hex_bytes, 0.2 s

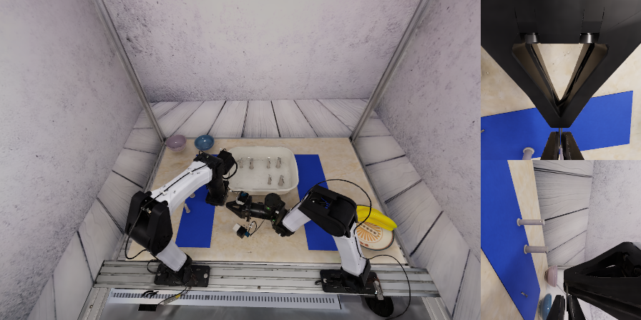R -71 739 396, -98 2 22, -2 -100 1, 2. L -105 728 404, 4 100 -1, -22 0 -98, 2. Camera 862, -3 76 65, 100 4 0

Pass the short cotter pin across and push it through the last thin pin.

8008008007F5800803FFF800800800800800800FFF
